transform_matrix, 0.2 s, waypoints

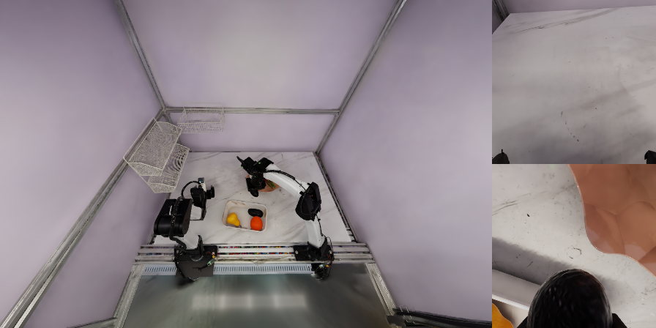R 311 6 138, 11 8 -99, 22 -97 -5, 48. L 366 327 60, 90 13 -42, 10 -99 -8, 93. Camera -130 68 890, 64 -2 -77, -1 -100 2
right matrix: 0.969 0.222 0.112 0.311 0.214 -0.974 0.080 0.006 0.127 -0.054 -0.990 0.138; gripper: 0.048
left matrix: 0.430 0.103 0.897 0.366 -0.031 -0.991 0.128 0.327 0.902 -0.083 -0.423 0.060; gripper: 0.093

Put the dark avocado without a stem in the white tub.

right matrix: 0.996 -0.068 0.064 0.276 -0.070 -0.997 0.023 0.010 0.062 -0.027 -0.998 0.131; gripper: 0.043
left matrix: 0.429 0.104 0.897 0.366 -0.031 -0.991 0.129 0.327 0.903 -0.083 -0.422 0.060
